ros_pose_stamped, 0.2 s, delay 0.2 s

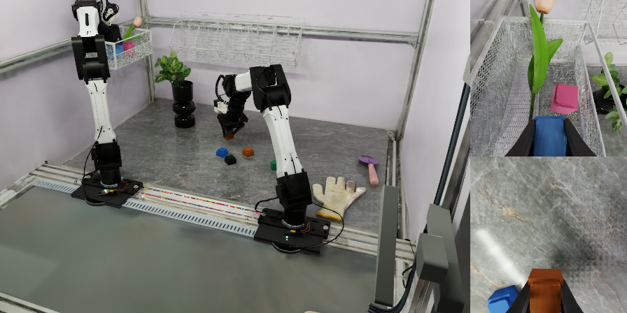R 387 38 55, 22 29 -93, 80 -59 0, 29. L 420 509 361, 80 1 -60, 1 -100 -1, 31. Camera -901 -447 735, 82 29 -49, 33 -94 0
right_pose: {position: {x: 0.3873, y: 0.0378, z: 0.0548}, orientation: {x: -0.877, y: -0.442, z: -0.166, w: 0.084}}
right_gripper: {position: 0.0286}
left_pose: {position: {x: 0.4198, y: 0.5086, z: 0.3610}, orientation: {x: -0.894, y: -0.003, z: -0.449, w: 0.004}}
left_gripper: {position: 0.0310}

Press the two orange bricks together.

right_pose: {position: {x: 0.3622, y: -0.0234, z: 0.0671}, orientation: {x: -0.877, y: -0.442, z: -0.171, w: 0.083}}
right_gripper: {position: 0.0137}
left_pose: {position: {x: 0.4219, y: 0.5079, z: 0.3556}, orientation: {x: -0.896, y: 0.000, z: -0.443, w: -0.003}}
left_gripper: {position: 0.0140}
